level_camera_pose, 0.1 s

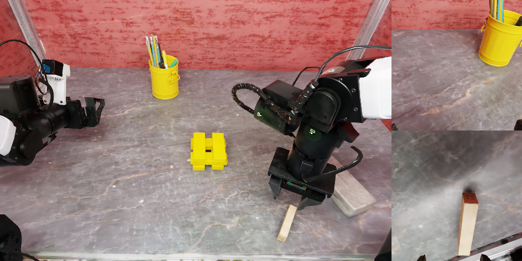R 189 416 264, 2 100 -3, 89 -3 -45, 39. L -269 378 504, 22 30 93, 97 -11 -20, 90. Camera 495, 2 68 73, 100 -2 0
R547604316502600497589497455039 L433594376522530593597489480090

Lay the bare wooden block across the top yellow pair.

R550606311500600500585500448038
